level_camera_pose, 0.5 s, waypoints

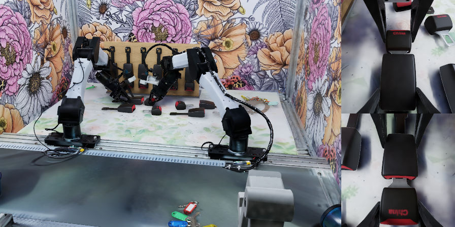R -92 570 1560, -60 79 11, 19 1 98, 50. L -197 571 1583, 77 61 -18, -21 -1 -98, 47. Camera 595, 0 38 93, 100 0 0
R477643640440579511519501598050 L451643646577561482479499402047

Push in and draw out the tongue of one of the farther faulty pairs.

R477641640439579513519499598010 L451641646578560483478500402003
